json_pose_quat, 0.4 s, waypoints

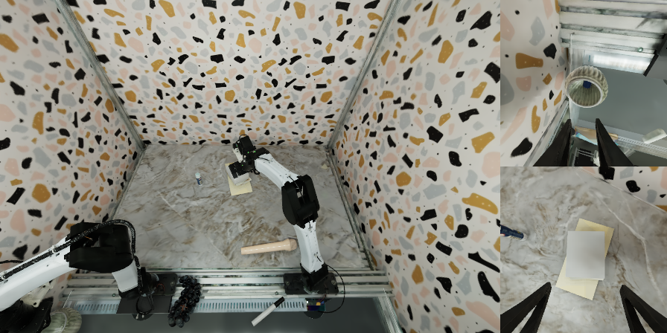R 476 -37 124, 45 26 -85, 48 -87 0, 93. L -114 525 157, -9 18 -98, 12 -97 -19, 32. Camera -132 -58 884, 63 -2 -77, -1 -100 2
{"right": {"position": [0.476, -0.037, 0.124], "rotation": [0.070, -0.932, -0.240, -0.261], "gripper": 0.093}, "left": {"position": [-0.114, 0.525, 0.157], "rotation": [0.091, -0.993, -0.067, 0.041], "gripper": 0.032}}

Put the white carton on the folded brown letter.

{"right": {"position": [0.475, -0.037, 0.119], "rotation": [0.068, -0.934, -0.241, -0.255], "gripper": 0.094}, "left": {"gripper": 0.031}}
